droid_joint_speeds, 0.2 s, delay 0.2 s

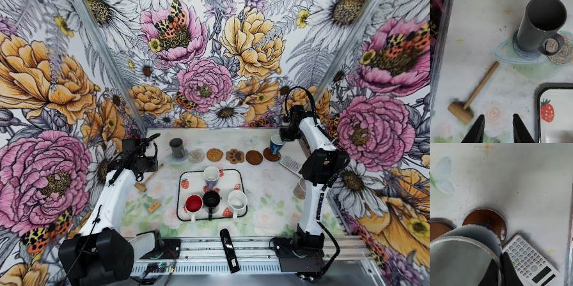R joints -6 133 131 -72 1 -4, 510 -361 139, 28 -5 -96, -5 -100 4, 7. L joints 12 73 60 -44 4 6, 324 357 181, 56 4 -83, 8 -100 0, 31. Camera -65 58 794, 65 -1 -76, -1 -100 0

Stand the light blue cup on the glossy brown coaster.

[0.00, 0.02, -0.08, 0.06, 0.00, -0.01, 1.00, 0.00, 0.00, 0.00, 0.00, 0.00, 0.00, 0.65]
